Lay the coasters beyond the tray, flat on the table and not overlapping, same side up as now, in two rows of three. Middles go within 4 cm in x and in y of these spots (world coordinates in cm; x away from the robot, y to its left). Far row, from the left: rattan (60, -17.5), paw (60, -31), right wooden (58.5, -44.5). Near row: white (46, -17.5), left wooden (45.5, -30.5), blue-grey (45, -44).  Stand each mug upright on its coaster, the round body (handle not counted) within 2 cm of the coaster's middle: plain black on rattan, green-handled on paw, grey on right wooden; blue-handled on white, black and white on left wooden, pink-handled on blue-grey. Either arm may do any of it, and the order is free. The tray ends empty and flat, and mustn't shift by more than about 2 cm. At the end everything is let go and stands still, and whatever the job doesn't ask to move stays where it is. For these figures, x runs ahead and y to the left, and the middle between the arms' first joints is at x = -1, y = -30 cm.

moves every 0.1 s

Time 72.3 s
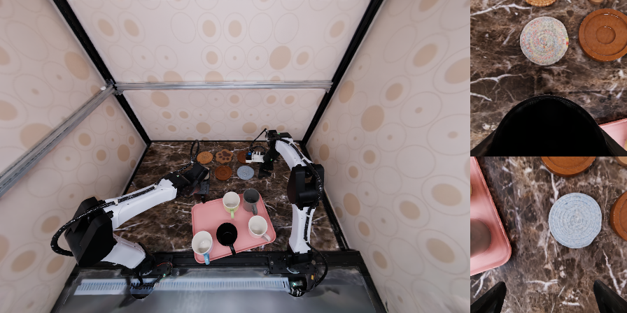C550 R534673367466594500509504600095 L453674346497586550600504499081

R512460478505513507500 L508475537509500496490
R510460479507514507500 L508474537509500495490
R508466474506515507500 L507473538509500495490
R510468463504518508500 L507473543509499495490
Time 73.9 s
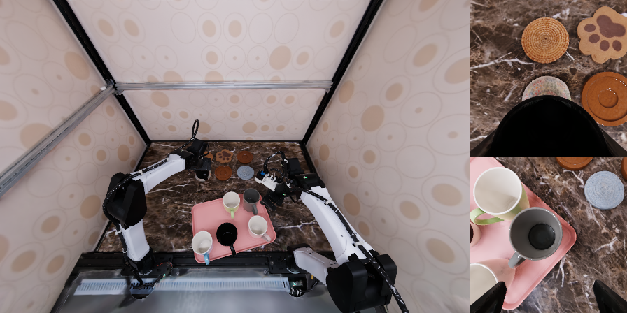C550 R535661325458587525554502584095 L452672377498586552600502501081

R489494481507515506500 L503474531508499497490
R494490493507513505500 L503475522507499498490
R495495504506510504500 L503476521507500498490
R496500510505508503500 L504476522507500498490
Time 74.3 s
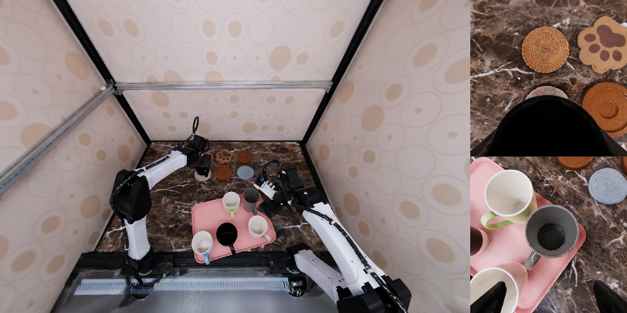C550 R532662320458585531561502579095 L452672382498586552600502501081

R494502511505506503500 L503476523508500497490
R494500512506505503500 L502475522508499497490
R494498512506505503500 L502474520508499497490
R495497512507505503500 L503474521508499497490
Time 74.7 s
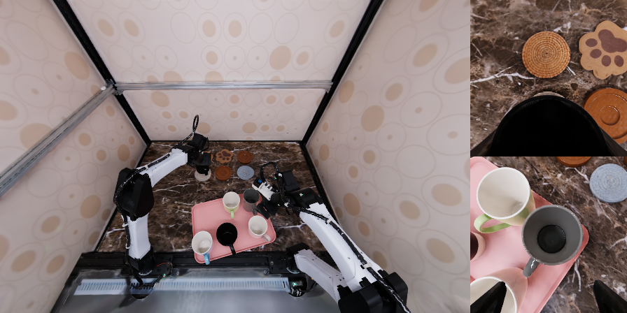C550 R531665321458585531563502578095 L451672385498586551600502501081

R495497511507504503500 L504474521508500497490
R495498511506504503500 L503475520508500498490
R496495510506504503500 L503475517507499498490
R497492510506503503500 L503475515507499498490
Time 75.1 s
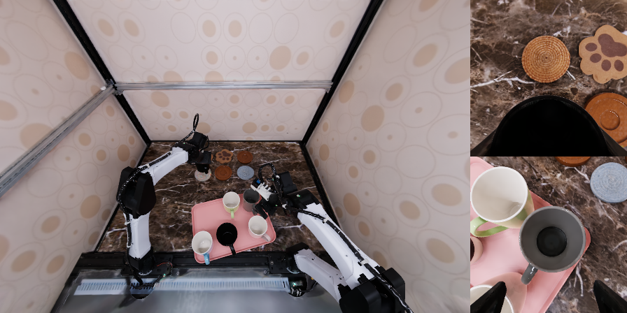C550 R530667321458585532564502577095 L451672387498586551600502501081

R498490509506503503500 L504474513508499497490
R499490508506503502500 L503474512508499497490
R499490507506503502500 L503475512508499497490
R499490507505502502500 L503475512508499497490
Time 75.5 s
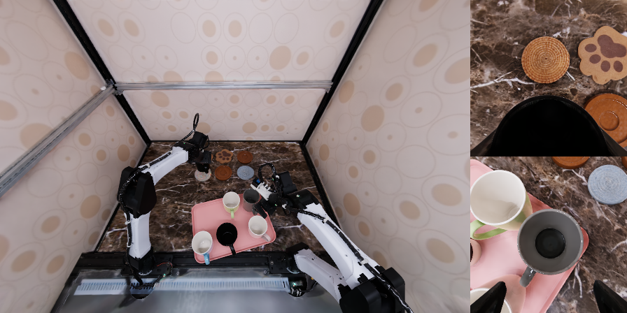C550 R530667322458585534565502576095 L451672387498586551600502501081

R499491506505502502500 L503476511508499497490
R500493504504501502500 L502479510507499498490
R500495503503501501500 L501484507505499498490
R500498501 L500487505504499499490
